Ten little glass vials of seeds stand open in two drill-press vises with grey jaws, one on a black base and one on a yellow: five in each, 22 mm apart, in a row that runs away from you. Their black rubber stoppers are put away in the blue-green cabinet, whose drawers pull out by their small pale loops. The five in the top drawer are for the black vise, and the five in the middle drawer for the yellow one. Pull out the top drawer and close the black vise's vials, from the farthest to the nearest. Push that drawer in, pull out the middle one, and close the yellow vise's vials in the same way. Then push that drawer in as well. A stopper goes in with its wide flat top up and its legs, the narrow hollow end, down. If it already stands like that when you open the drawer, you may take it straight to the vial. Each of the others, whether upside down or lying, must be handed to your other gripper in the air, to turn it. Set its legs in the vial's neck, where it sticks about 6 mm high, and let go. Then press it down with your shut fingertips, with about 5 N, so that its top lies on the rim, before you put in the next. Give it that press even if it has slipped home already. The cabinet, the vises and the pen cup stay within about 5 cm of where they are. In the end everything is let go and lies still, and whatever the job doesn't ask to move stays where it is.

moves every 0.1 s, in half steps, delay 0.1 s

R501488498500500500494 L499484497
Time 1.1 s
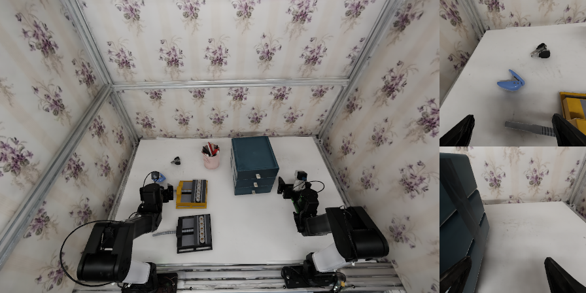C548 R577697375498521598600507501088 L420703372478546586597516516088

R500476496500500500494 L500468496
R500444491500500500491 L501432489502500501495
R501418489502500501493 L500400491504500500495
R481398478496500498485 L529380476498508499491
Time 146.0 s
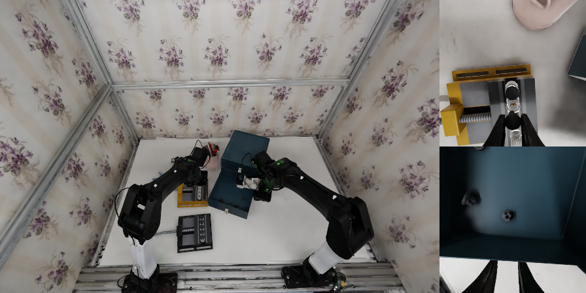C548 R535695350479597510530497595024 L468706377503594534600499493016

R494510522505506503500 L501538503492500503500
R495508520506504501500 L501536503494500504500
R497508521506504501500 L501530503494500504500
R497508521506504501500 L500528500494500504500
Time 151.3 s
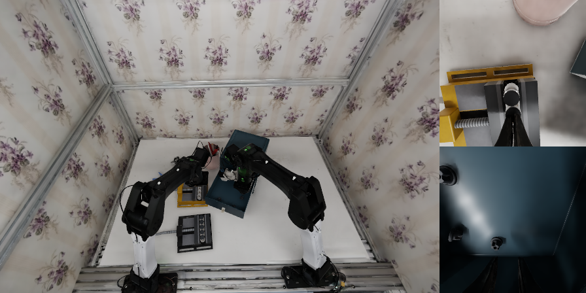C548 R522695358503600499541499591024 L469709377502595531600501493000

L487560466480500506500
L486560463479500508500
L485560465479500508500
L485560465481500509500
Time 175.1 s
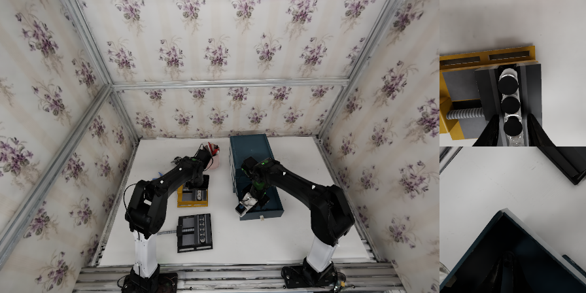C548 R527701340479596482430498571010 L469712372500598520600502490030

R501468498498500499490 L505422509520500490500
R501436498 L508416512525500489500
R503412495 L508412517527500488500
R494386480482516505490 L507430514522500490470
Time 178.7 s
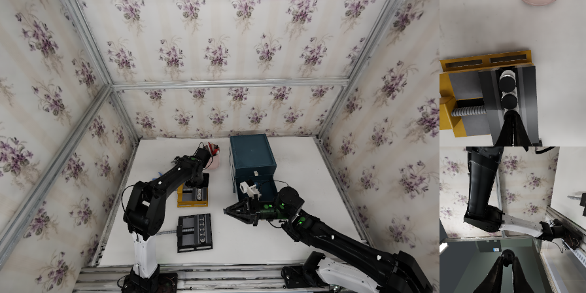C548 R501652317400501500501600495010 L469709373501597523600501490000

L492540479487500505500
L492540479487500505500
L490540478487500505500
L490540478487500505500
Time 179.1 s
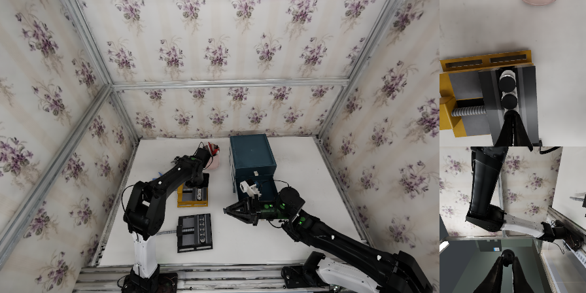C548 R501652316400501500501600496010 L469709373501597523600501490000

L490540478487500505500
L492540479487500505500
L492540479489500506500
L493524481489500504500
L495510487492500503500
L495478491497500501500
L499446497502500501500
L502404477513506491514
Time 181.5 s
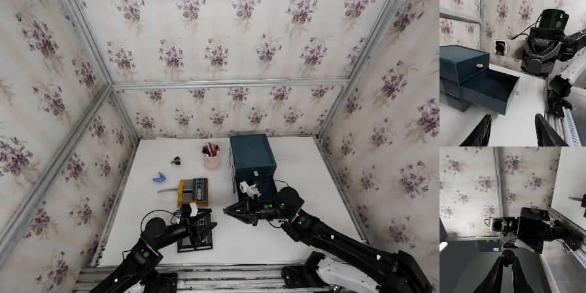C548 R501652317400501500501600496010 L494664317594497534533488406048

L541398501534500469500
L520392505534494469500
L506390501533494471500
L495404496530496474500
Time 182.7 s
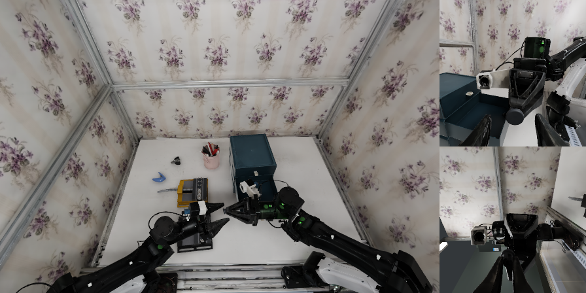C548 R501652317400501500501600496010 L501652318593481532532497405048

hold
L502504501
L502506501
L502506501
L502506501
L502504501
L502504501
L502506501
L502506501
L499506502
L499506502
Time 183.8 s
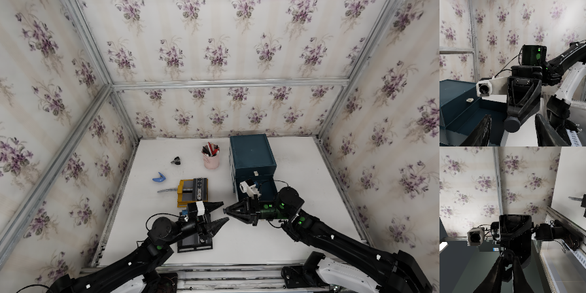C548 R501652317400501500501600496010 L501651318593480532532498405048

hold
hold
hold
R500498500500500500506 L500502500500500500465
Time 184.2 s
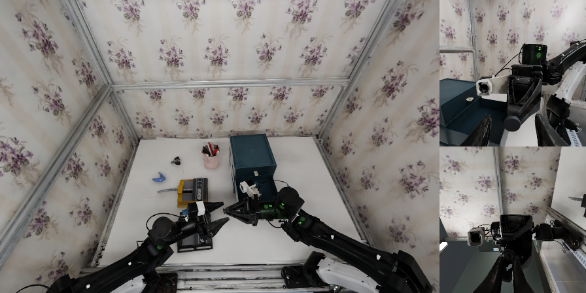C548 R501652317400501500501600496010 L501651318593480532532498405048

L500500500500500500465
L500502500500500500481
hold
hold
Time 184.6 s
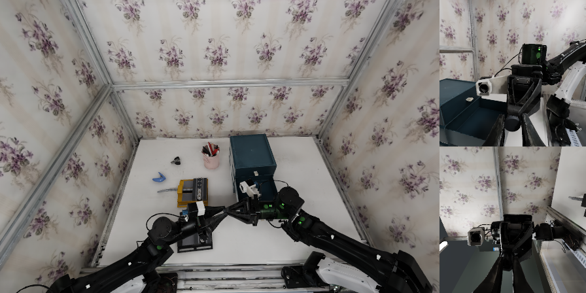C548 R501652316400501500501600496011 L501651318593480532532498405017

hold
R500498500500500500514 L499502502500500500506
R500498500500500500514
R500498500500500500510
hold
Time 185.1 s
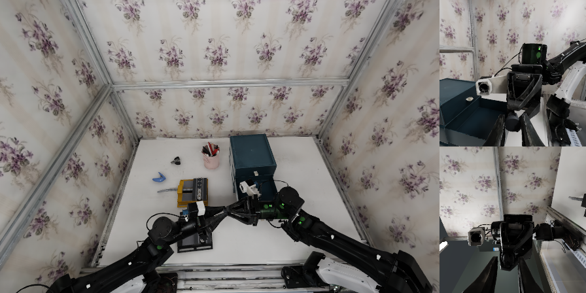C548 R501652317400501500501600496024 L501651318593481532532497405016

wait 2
R516500499 L485502493
R531500499 L470506488
R555508505506492492500 L448522498490494507500
R570520510513484482500 L433544511479488517500
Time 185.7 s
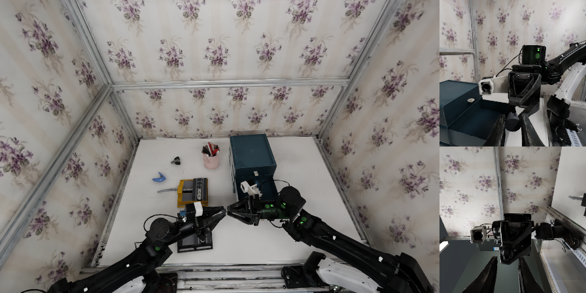C548 R504651317400501500501600497024 L497650317592478533534499406016

R565534512518474471500 L436576548453476535500
R554538503520464465500 L446608579429468553500
R543544493519460465500 L458624600411462565490
R542556486514460465500 L460628601402458569490
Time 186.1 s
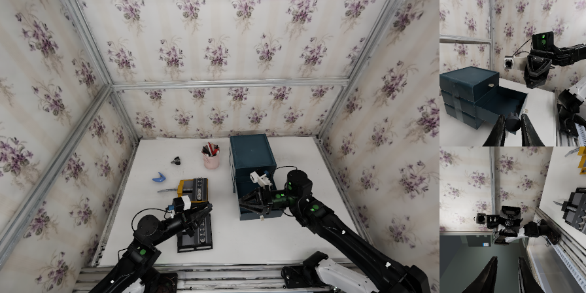C548 R513651324402516493515598511024 L486655328586501550550487414015

R544564481512460464500 L458630595403454572486
R549560479515460463500 L450628589407450574486
R561560482521452455500 L441622585411448573486
R573562485530444445500 L434616582414446573490
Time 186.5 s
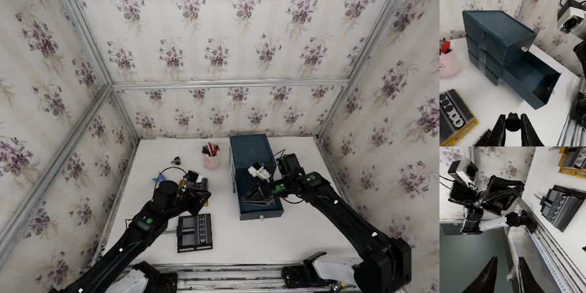C548 R517657328409536480530592526024 L484671346565553555574473439015

R584568490546438433500 L427608581416444572490
R593572490558432427500 L425608578416442572490
R599572491562432423500 L422616568420446569490
R601572500561434420500 L422620554424450564490
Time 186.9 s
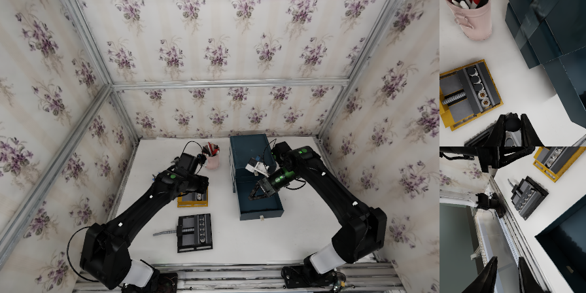C548 R527664333432569476544565563024 L478686365529588538593482469015

R602582512549436413500 L433612517443464547490
R603590521538440408500 L445600490463476532490
R600608526522446409500 L459570470478486519490
R596620527511452415500 L471548476488490512490
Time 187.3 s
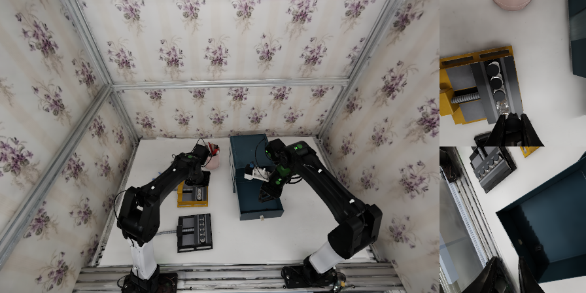C548 R537675338471594484539527588024 L472702368509597521599494484015

R573618514502468439500 L480532486492492507490
R552616502496482461500 L483526490493494506490
R533586495497490479500 L483520490493494506490
R520562496497496488500 L484520488492496507490
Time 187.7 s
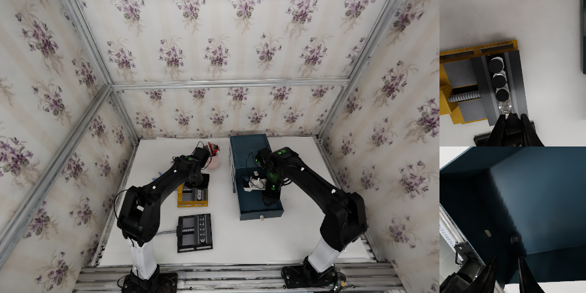C548 R545691340496599484532516593024 L472704368509597522599495485015

R513538495495498491500 L483520485492496507490
R512528488493498492500 L483520485492496507490
R513522482490498493500 L484518486490496507490
R515522476488498492500 L486512491494496504490
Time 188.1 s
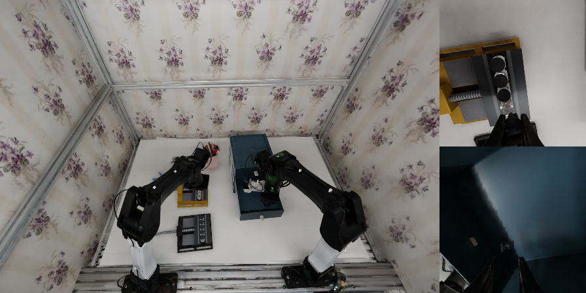C548 R545693342495599489531512594024 L471705368507598520599496486015

R516520474486500491500 L490506493495498502490
R516520474486500491500 L494502495
R515514478488500492500 L498500495
R511510481489500495500
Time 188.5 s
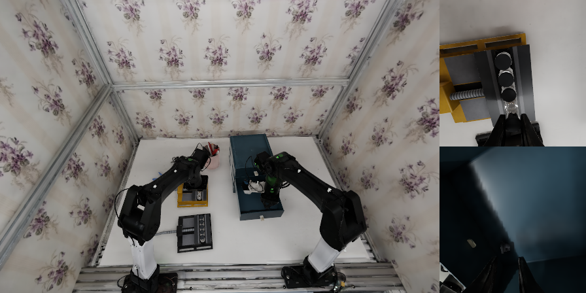C548 R546695341497599486531514594024 L469706367505598518599497487015

R509504486493500497500
R506500492
R503500495
hold
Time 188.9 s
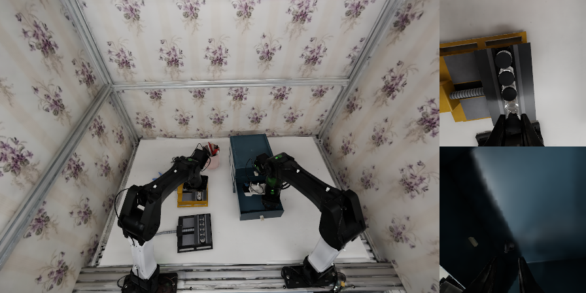C548 R546696339499599483531516594024 L469706367505598518599497487015

hold
L502496501
L502498501
hold
hold
L502498501
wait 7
R500508500496500498500 L500496504503498499508
R499518497491500496500 L498494508
R499524497489500495500 L497498507
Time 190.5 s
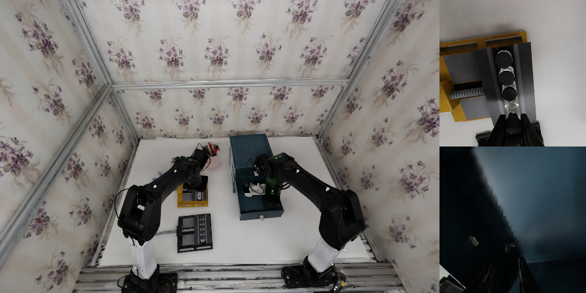C548 R547697339500598481531518593024 L469706367505598518599497487016

R500526496487500494500 L497502507
R502518496491500496500 L497506505500498500500
R501514498493500497500 L497510505
R501510498 L498514504497498501500
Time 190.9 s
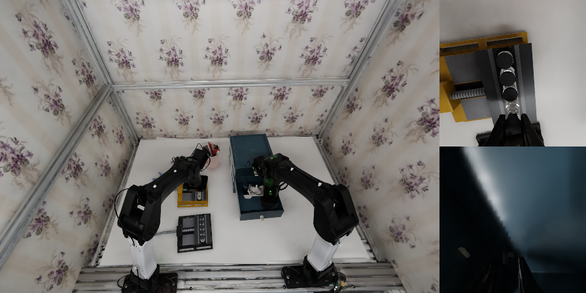C548 R547701339502597476532522592024 L469706367505598518599497488016

R499508497 L498518504
R499504497 L498524504497498503500
L498528504494500504500
L498530504494500504500
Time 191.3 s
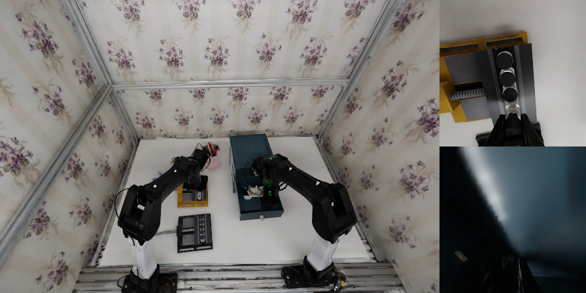C548 R547701338503597475532523592024 L469707367505598517599497488016

L500530504
L500526504
L499526502
L498524499494498504500
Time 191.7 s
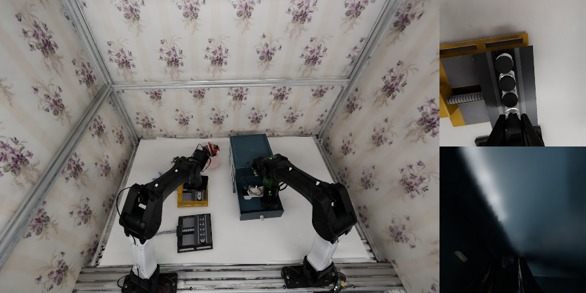C548 R547701338503597475532523592024 L469709368504598517599498488016

L498518499
L498516499
L499516497
L499512497
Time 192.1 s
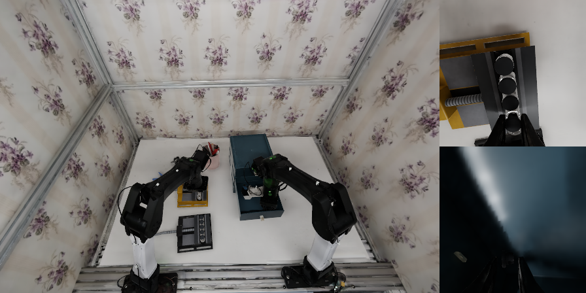C548 R547701338503597475532523592024 L469710368504599517599498488016

L499508497
L499508497
L499508497
L499508497
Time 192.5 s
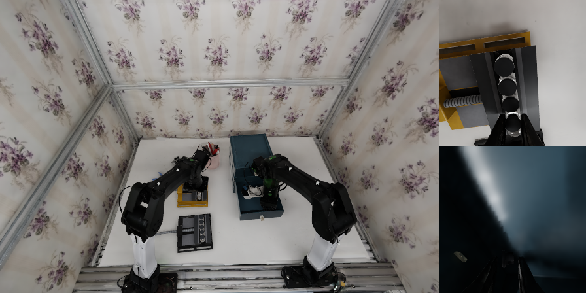C548 R547701338503597475532523592024 L469710368504599516599498488016

L499508497
R500500500498500499486 L501504498500500500515
R500500500498500499486 L501500498500500500515
R500498500498500499492 L498496499502500501510
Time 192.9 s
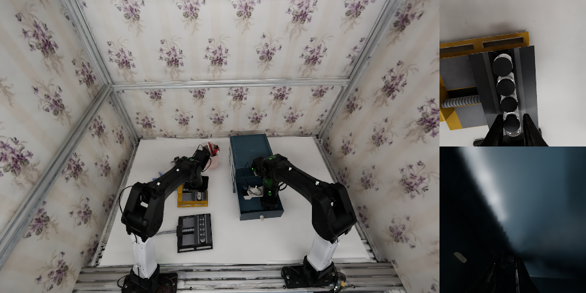C548 R547702338503597474532523592014 L470710368505599516599497488030

L495490502504500502500
R500484500 L497456507514500498500
R500468500 L499428511522500495500
R500438500500500500507 L501422512523500493500
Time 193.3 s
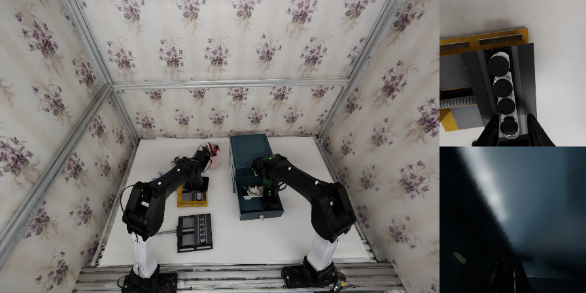C548 R547701339504596474532524592014 L470711367505599515599497488030

R501412498 L502418514526500492500
R487384485509508513500 L501436512520500494470
R474368470520516524500 L500456509515500496470
R440374444507534538500 L499478506510500498489
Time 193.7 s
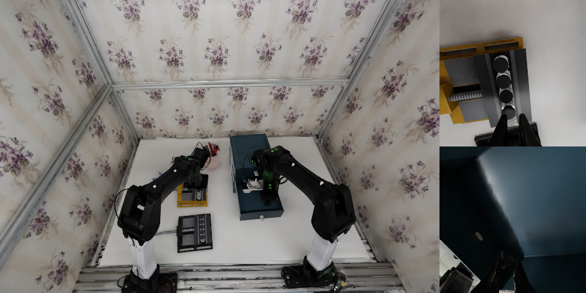C548 R544689340499598478533521592014 L470705368507598520599496488000

R410382428495548548500 L497492505506500501500
R383410420466562544500 L498502504504500502500
R371434416445572538500 L497512503501500503500
R361444418441580541500 L497520503498500504500
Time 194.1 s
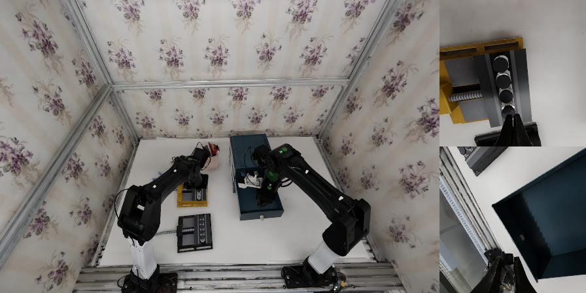C548 R529674329474593475548535580014 L470706368506598519599496488000

R361448420447584544500 L497520503498500504500
R371452432460578543500 L497516503498500504500
R383442448473572545500 L497518501
R403438475485558542500 L493532490493500506500
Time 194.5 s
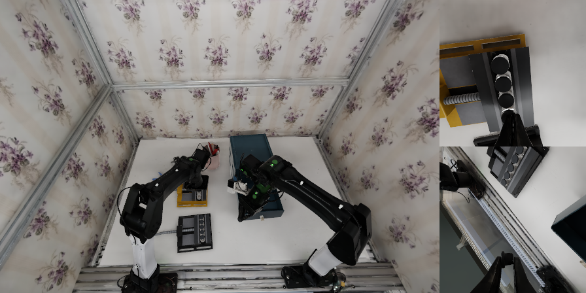C548 R511672315451581467565559548014 L470708368506598517599496488000

R420446492490548537500 L489546482488500508500
R443458509496532529500 L489544482488500508500
R463468514502520521500 L489538482490500507500
R477470516505512518500 L489536482490500507500
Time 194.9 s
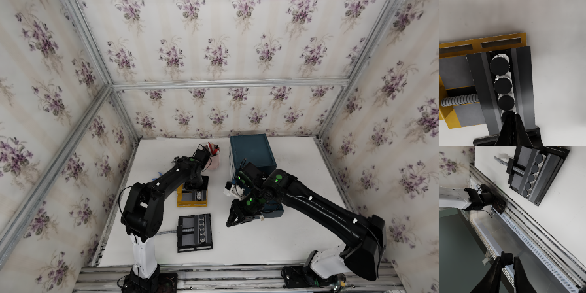C548 R503669312439574472567567531014 L470709368505599516599497488000

R486472511507506514500 L489536482490500507500
R490474507509502513500 L489536482490500507500
R493476506509500513500 L489536482490500507500
R494478504508500512500 L489536482490500507500
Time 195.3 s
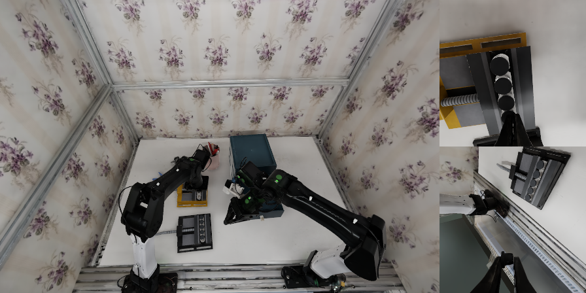C548 R502667313436572474566569530014 L470709368505599516599497488000

R497484503505500509500 L489536482490500507500
R497492501 L489536482490500507500
L489536482490500507500
L489536482490500507500
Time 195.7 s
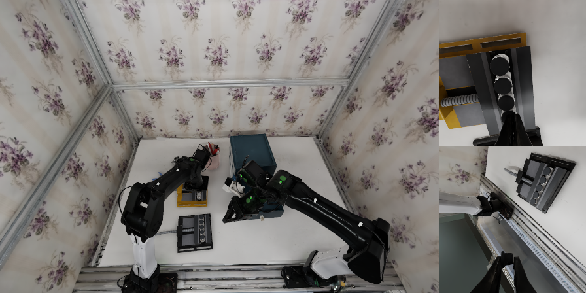C548 R501665313433570476563571531014 L470709368505599516599497488000

L489536482490500507500
L489536482490500507500
L489536482490500507500
L491520485493500506500
L492506490496500505500
L494474493498500504500
L495442497501500503500
L501402478512510497514
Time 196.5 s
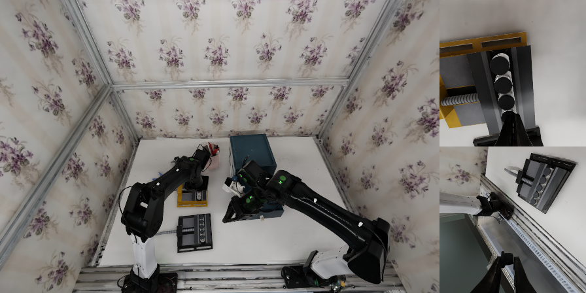C548 R501665313433570476563571531014 L470708367504599514599498488000

L508370459525518489512
L518360418541536479520
L531358391554552470511
L544376375563566463518
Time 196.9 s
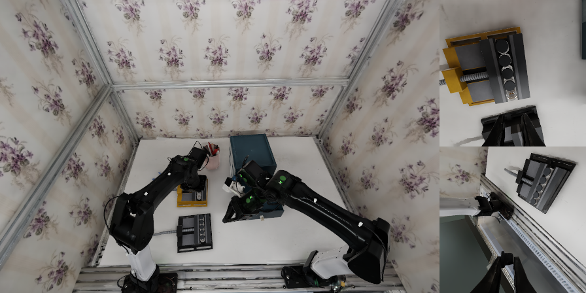C548 R501665313433570476563571531014 L469693356511596524597494478023

L555388385570572458512
L560396393574574455518
L565396393577576452512
L570392391580578451518
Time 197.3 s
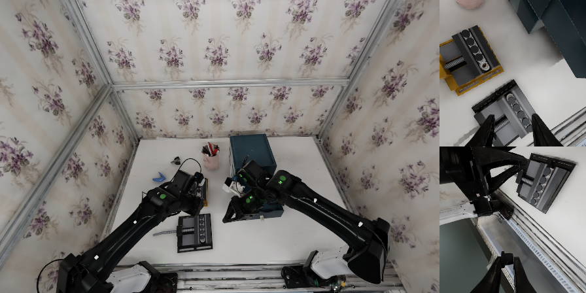C548 R501665313433570476563571531014 L475681334540582541582488444046

L572390388581578449512
L575392394575574451506
L577400401572568454500
L585424440557550462500
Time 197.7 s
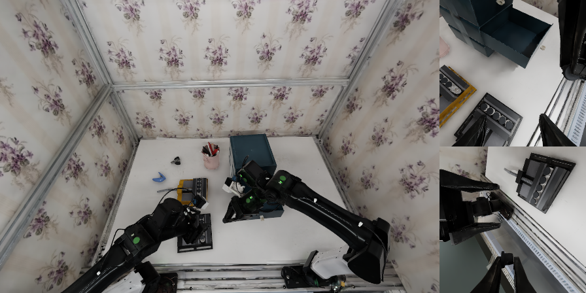C548 R501665313433570475563571531014 L484670315571556543553497415058

L588450477545532470500
L576464511532514478500
L563466525525504479500
L546454525523502478500
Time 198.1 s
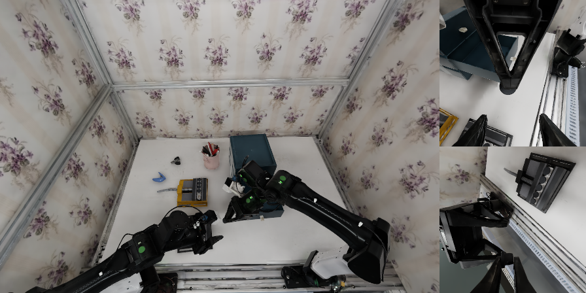C548 R501665313433570475563571531014 L496672312579550536540502408058

L531448519522502477500
L520446509522502477500
L514448504519502478500
L510454502517502482500
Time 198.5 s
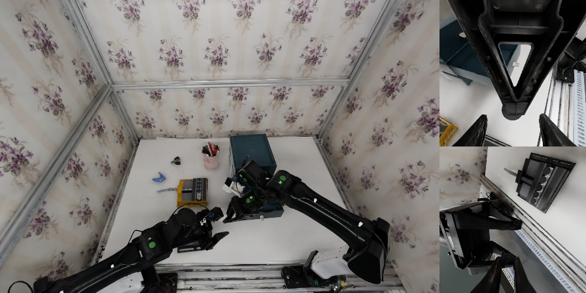C548 R501665313433570475563571531014 L499672314580547538541504409058

L507456499516502483500
L507458499516502485500
L507458499514504484500
L504462500513502486500
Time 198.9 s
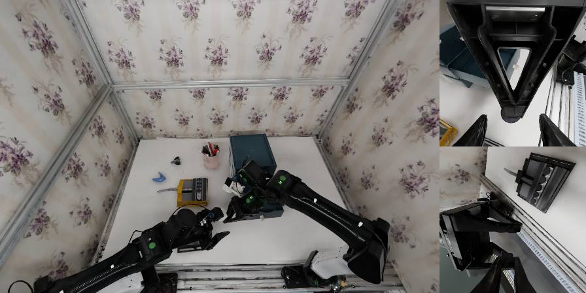C548 R501665313433570475563571531014 L500670314581544538541505409058

L504470502509502489500
L502484501507500494500
L502494501
hold
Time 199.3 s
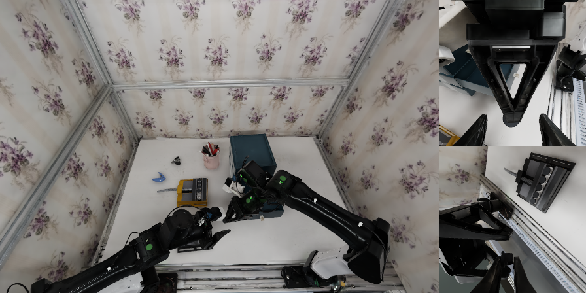C548 R501665313433570475563571531014 L500666314583538540540507409058

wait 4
L500500500
L499496502
hold
hold
hold
L499496502
hold
L499496502
L499494502
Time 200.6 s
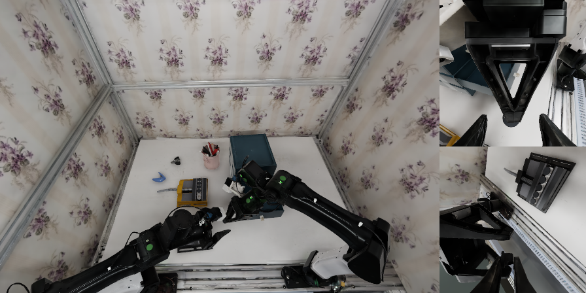C548 R501665313433570475563571531013 L500667314583539540540508409058

L500492500
L500494500
hold
hold
